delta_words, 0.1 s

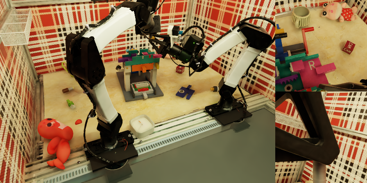R 71 305 859, -88 -40 25, 39 -30 87, 27. L 56 259 847, 19 49 85, 98 -16 -13, 20. Camera 640, 0 58 82, 100 0 0

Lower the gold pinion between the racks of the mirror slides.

R tipaway 0 open 19 L close 20
